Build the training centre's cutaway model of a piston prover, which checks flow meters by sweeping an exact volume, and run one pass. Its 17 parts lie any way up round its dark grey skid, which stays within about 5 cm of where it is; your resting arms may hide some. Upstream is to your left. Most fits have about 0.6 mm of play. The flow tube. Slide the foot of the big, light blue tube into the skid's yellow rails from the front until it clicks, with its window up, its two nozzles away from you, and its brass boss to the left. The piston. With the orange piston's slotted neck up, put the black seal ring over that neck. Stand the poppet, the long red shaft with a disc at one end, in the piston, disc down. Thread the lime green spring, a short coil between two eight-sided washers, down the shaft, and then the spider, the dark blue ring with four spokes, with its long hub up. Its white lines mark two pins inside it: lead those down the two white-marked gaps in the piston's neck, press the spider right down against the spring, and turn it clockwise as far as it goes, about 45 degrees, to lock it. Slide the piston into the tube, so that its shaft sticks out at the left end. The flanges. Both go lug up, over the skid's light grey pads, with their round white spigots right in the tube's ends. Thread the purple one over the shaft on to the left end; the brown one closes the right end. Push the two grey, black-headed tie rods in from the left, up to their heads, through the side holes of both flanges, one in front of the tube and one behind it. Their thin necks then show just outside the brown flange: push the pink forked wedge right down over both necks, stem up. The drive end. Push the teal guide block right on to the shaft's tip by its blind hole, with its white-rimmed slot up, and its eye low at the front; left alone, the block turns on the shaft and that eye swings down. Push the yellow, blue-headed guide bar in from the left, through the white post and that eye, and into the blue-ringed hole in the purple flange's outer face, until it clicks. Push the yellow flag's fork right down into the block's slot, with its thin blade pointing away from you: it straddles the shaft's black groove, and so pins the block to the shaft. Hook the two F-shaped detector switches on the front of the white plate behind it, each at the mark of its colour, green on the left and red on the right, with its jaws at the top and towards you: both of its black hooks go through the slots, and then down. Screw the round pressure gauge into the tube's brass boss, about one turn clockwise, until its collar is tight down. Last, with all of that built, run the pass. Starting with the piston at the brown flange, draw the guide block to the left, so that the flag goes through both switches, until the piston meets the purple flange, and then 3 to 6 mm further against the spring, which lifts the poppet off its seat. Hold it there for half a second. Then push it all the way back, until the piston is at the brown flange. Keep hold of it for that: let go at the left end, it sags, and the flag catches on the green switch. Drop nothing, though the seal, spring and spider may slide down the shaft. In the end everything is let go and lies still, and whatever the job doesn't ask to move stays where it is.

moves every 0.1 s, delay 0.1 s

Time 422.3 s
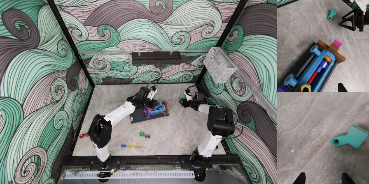C551 R595713398473567569596514525049 L527677373562565544571478434051

R520477524501533493500 L450512490480473516500
R520476525501533493500 L448513490480473516500
R519480522500534494500 L447514489480473517500
R519486519498534494500 L445514488479473517500
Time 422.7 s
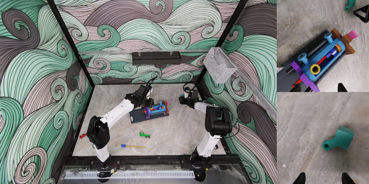C551 R595710402495573569600508499049 L517676371546577544585476453051

R518493517496534494500 L446514486479473517500
R519496514495534494500 L446516486479474518500
R518496509497526495500 L457522487482480516500
R517495505500518496500 L459525488482481516500
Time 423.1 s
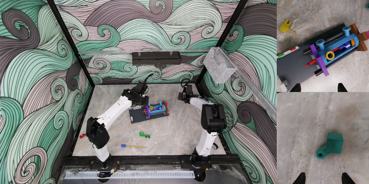C551 R596709407517578561595502470049 L505672368529586541595479478051

R515495503502512496500 L461528488482482517500
R512493506504508497500 L462526490482483516500
R511491510506506497500 L468523491486486514500
R510490511506505497500 L470522491487488513500
